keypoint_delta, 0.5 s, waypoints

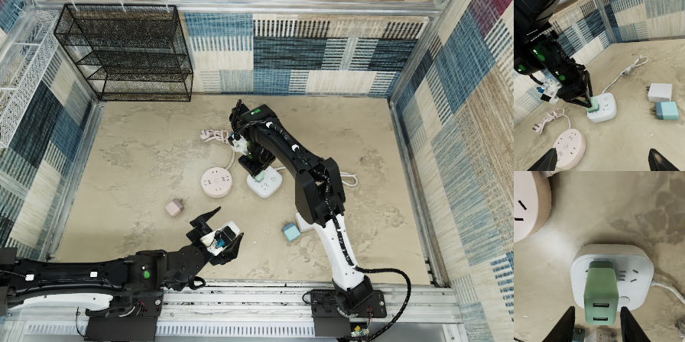R 10 854 468, 3 100 -3, 70 0 71, 38. L -68 744 258, 56 31 77, 65 41 -64, 80. Camera 938, 1 88 48, 100 -1 0

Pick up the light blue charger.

R515479478487500508498499510 L500500500503502497497498503
